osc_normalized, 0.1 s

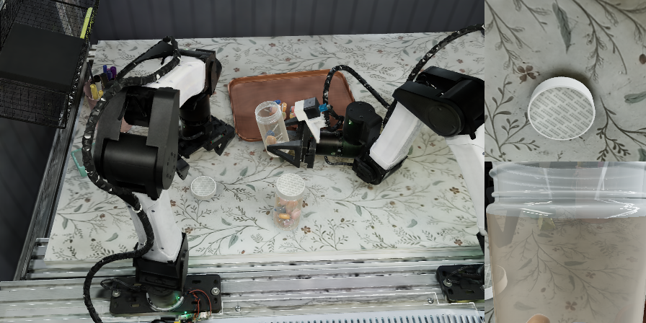R 319 84 74, 18 98 -1, 98 -18 0, 53. L 248 242 87, -1 0 -100, 65 -76 0, 92. Camera -399 182 861, 64 -3 -77, -4 -100 0

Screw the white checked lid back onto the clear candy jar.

[0.000, 0.000, 0.000, 0.000, 0.000, 0.000, 0.72, -0.007, -0.002, -0.100, 0.002, 0.000, 0.021, -0.99]
